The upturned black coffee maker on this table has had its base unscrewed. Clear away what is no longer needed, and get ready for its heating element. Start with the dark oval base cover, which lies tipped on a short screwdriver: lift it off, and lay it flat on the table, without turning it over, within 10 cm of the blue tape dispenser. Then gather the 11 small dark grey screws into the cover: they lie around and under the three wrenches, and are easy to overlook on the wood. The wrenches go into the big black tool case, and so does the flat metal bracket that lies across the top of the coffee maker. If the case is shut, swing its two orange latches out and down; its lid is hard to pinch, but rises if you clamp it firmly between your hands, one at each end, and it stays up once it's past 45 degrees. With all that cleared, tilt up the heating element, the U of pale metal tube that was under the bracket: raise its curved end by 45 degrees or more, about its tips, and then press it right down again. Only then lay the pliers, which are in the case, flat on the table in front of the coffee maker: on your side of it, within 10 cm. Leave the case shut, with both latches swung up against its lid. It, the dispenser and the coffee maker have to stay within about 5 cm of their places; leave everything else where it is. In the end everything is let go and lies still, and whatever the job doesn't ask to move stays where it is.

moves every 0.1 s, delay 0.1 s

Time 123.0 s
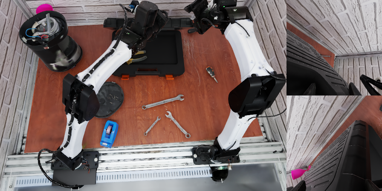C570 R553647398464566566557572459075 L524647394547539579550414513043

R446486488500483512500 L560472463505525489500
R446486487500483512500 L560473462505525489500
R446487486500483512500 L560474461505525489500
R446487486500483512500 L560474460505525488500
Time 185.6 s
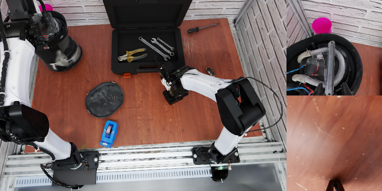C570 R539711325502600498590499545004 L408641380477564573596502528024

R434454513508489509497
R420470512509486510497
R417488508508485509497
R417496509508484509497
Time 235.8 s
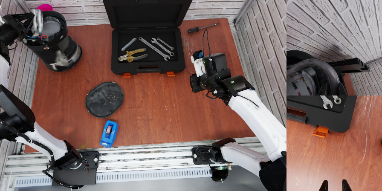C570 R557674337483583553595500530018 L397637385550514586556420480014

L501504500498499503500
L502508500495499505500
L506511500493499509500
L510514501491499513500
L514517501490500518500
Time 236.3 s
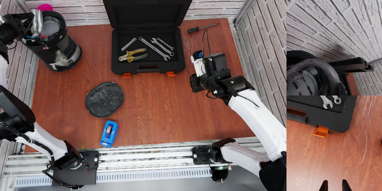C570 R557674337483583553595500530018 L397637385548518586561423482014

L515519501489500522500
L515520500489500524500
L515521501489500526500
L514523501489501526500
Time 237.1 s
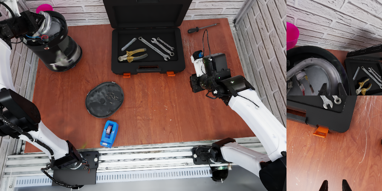C570 R557674337483583553595500530018 L404641386530550581591458493013

L507529504489501526500
L506530505489501526500
L505531505489501526500
L506533504489501522500
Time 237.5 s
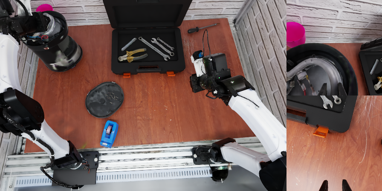C570 R557674337483583553595500530018 L407644387516562577598483493013

L506535502489501519500
L505536500489501511500
L504537498488501505500
L503536497489501501500
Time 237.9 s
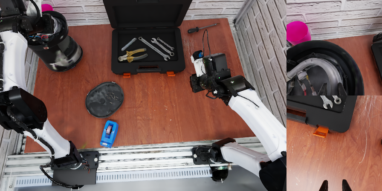C570 R557674337483583553595500530018 L408648388506567574600500492013

L504537496488501499500
L504537496488500499500
L504536496488500499500
L504536496488500499500
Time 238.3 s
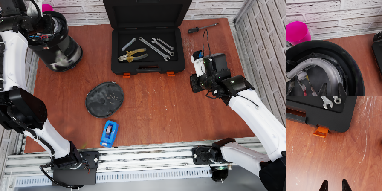C570 R557674337483583553595500530018 L408648388506567574600501491013

L504536496488500498500
L504536496489500498500
L503536496489500498500
L503534496489500498500
L503532496489499497500
L501527496491498497500
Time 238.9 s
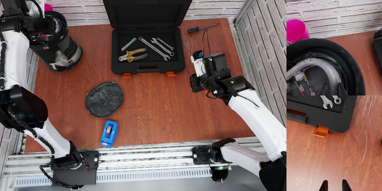C570 R557674337483583553595500530018 L409651388506570572599502489013

L499518495493498498500
L499518495494498498500
L499510498497498498525
L499502501500498498525
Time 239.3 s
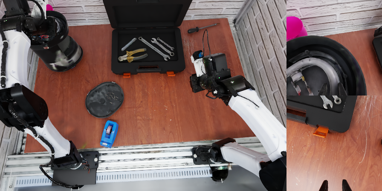C570 R557674337483583553595500530018 L409653388506571570599502489018

L500500501500498498516
L501494501502499498500
L500473501505499499500
L500452500508499500500
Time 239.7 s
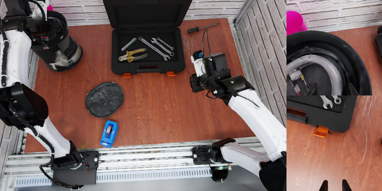C570 R557674337483583553595500530018 L409655387505573568599502490038

L514432495510498500500
L528417491513498501500
L554431483513499499500
L576448476512500497500
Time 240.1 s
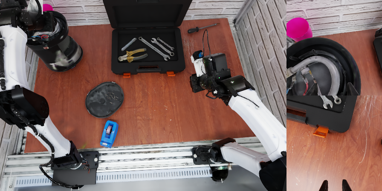C570 R557674337483583553595500530018 L411644386502572569600504492038

L587467470507508497500
L586477473505514498500
L579492486503524499500
L575509493500532500500
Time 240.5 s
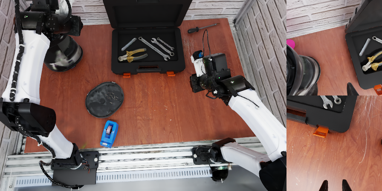C570 R557674337483583553595500530018 L440643378512574566598504478038

L571521503500541500500
L573533510500548499500
L573536515505552497500
L574531515509555493500
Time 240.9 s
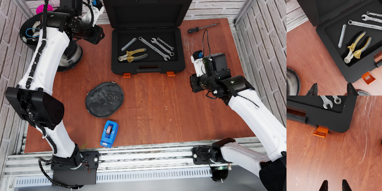C570 R557674337483583553595500530018 L459658379530582549584502445038

L571528516515553490500
L568527519519551487500
L555532515516542488500
L546533514513534488500
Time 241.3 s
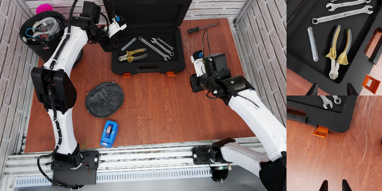C570 R557674337483583553595500530018 L475680382552581527550497414038

L535520510509522490500
L528507507507514492500
L523486508508508492500
L520474509510506491500
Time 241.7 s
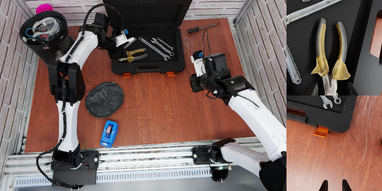C570 R557674337483583553595500530018 L481698383557581514533494406038

L517471509509504491500
L516472509509504492500
L515472508508504492500
L515472509508503492500
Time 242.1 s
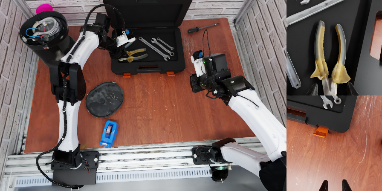C570 R557674337483583553595500530018 L482698383558580514531495405038

L514475508508503492500
L511481505506502494500
L506486502504501497500
L502489501
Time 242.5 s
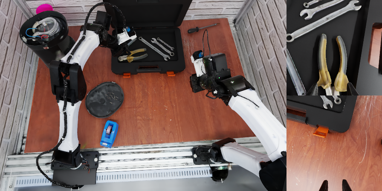C570 R557674337483583553595500530018 L485694385563576517528498404038

L499490500
L498491500
L498493500
L498497499
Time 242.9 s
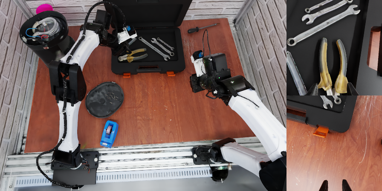C570 R557674337483583553595500530018 L486691386564575518528500404038

L499502499
L499505499
L499505499
L498505499
L499505499
L499505499
L499505499
L499505499
L499505499
L499505499
L498505499
L499504499
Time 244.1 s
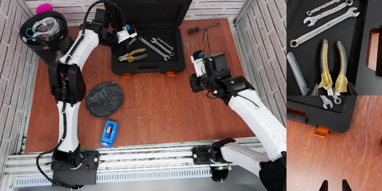C570 R557674337483583553595500530018 L486690385564574519528501404038

L499503500
hold
hold
L504511505501498500530
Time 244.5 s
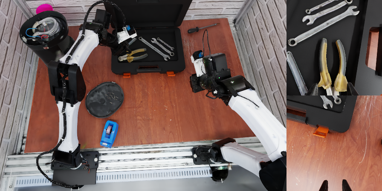C570 R557674337483583553595500530018 L485691385564575519528500404038

L509520508502497500530
L511528508501496500516
L513531507501496499500
L512530507500497499500
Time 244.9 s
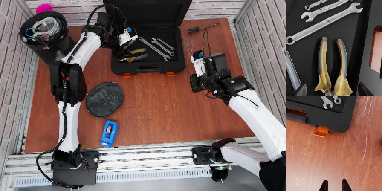C570 R557674337483583553595500530018 L487695385563575520530500405067

L509530506
L507526507
L505523505
L505519504
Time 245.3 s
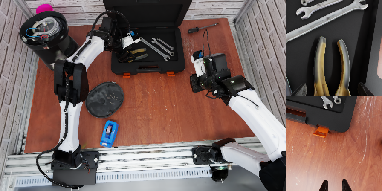C570 R557674337483583553595500530018 L489701386563575521532499405067

L505518503
L504517503
L504517502499500500500
L503516502
